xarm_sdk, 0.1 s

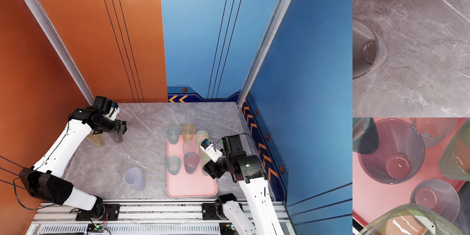R 157 -238 217, 40 31 -86, 66 -75 3, 72. L 342 230 232, 42 -6 -91, -13 -99 0, 93. Camera -127 -87 880, 64 1 -77, -1 -100 -1
right.set_servo_cartesian([156.9, -238.2, 216.8, 177.8, -30.0, 42.2])
right.set_gripper_position(657)
left.set_servo_cartesian([342.3, 230.2, 232.5, 179.8, -25.0, -7.3])
left.set_gripper_position(844)

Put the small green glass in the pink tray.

right.set_servo_cartesian([130.5, -194.8, 205.5, 179.8, -28.0, 45.9])
right.set_gripper_position(526)
left.set_servo_cartesian([357.9, 294.8, 250.1, 180.2, -26.5, -1.2])
left.set_gripper_position(847)
